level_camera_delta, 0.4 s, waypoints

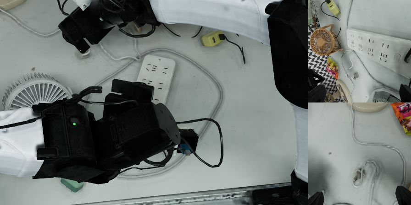R -146 550 483, -56 72 41, 59 0 81, 91. L -37 556 285, 18 67 72, -17 75 -64, 92. Camera 701, -1 88 48, 100 1 0

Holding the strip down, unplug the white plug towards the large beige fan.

R500503500499501499501 L501500500500499500501
